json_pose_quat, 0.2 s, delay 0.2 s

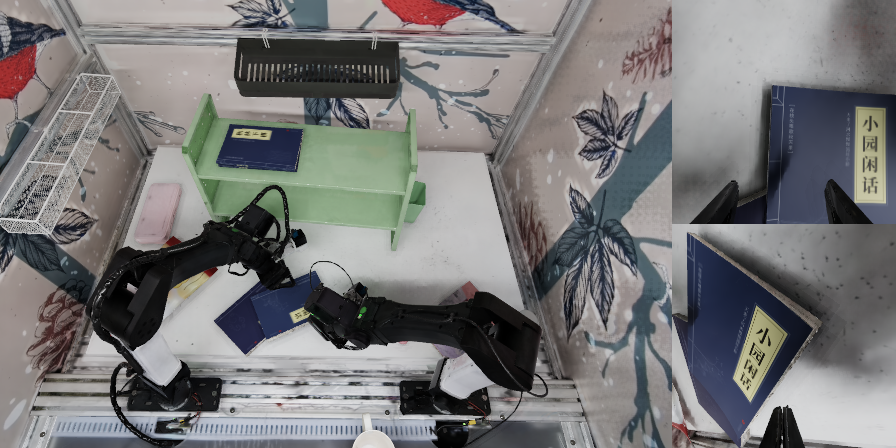R 159 -15 52, 31 40 -86, -54 -67 -51, 0. L 279 72 60, 4 -50 -86, -86 -46 22, 60. Camera -163 -42 978, 55 -1 -84, 1 -100 2
{"right": {"position": [0.159, -0.015, 0.052], "rotation": [0.250, -0.911, 0.318, -0.084], "gripper": 0.000}, "left": {"position": [0.279, 0.072, 0.060], "rotation": [0.215, 0.842, -0.472, 0.147], "gripper": 0.060}}

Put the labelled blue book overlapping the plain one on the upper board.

{"right": {"position": [0.159, -0.016, 0.052], "rotation": [0.250, -0.910, 0.319, -0.085]}, "left": {"position": [0.271, 0.067, 0.059], "rotation": [0.239, 0.835, -0.475, 0.140]}}
